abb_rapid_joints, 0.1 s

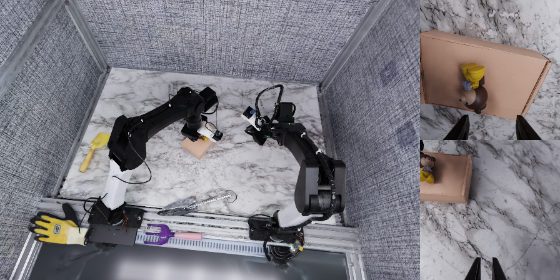R joints 5 94 58 -23 -35 -48, 372 -178 111, 38 59 -71, 87 -49 6, 12. L joints -38 126 111 -73 0 72, 339 38 91, 3 -1 -100, -94 35 -3, 47. Camera -106 -50 915, 46 3 -89, 9 -100 2
T_ROB_R: MoveAbsJ [4.6,94.4,58.5,-23.4,-34.6,-47.6], vmax, fine, tool0;
T_ROB_R: g_MoveTo 11.6;
T_ROB_L: MoveAbsJ [-37.8,126.1,110.7,-73.4,0.2,72.3], vmax, fine, tool0;
T_ROB_L: g_MoveTo 47.3;

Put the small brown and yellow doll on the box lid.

T_ROB_R: g_MoveTo 13.2;
T_ROB_L: MoveAbsJ [-34.1,110.1,90.7,-58.2,4.4,68.5], vmax, fine, tool0;
T_ROB_L: g_MoveTo 48.4;
